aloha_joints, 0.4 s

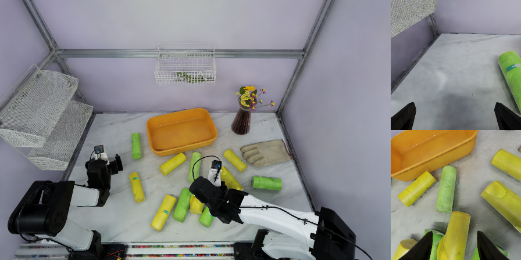R joints 58 67 39 -25 35 55, 231 -108 131, 73 12 -67, -5 -97 -23, 54. L joints -1 91 19 51 -18 -1, 375 346 87, 89 28 -36, 27 -96 -10, 94. Camera -114 -58 883, 63 -1 -77, -1 -100 0
[-0.018, 1.595, 0.327, 0.886, -0.308, -0.019, 1.00, 1.016, 1.162, 0.673, -0.437, 0.607, 0.964, 0.57]

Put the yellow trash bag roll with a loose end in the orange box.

[-0.018, 1.595, 0.327, 0.886, -0.308, -0.019, 1.00, 1.207, 1.418, 0.873, -0.750, 0.607, 1.360, 0.57]
